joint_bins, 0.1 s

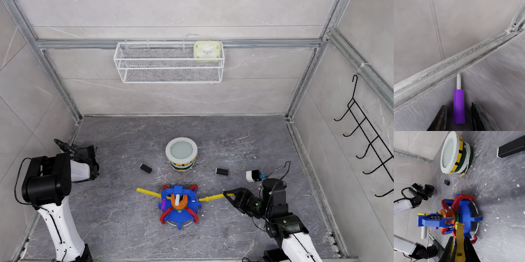R joints 10 40 20 -15 -37 49, 218 -168 142, 55 69 -47, -3 -55 -84, 11. L joints 11 122 56 28 -38 -26, 449 497 12, 49 72 -50, 83 -56 0, 29. Camera -120 -51 885, 65 -1 -76, -2 -100 0

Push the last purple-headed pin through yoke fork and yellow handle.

128 128 128 128 128 128 0 128 128 130 122 127 125 68
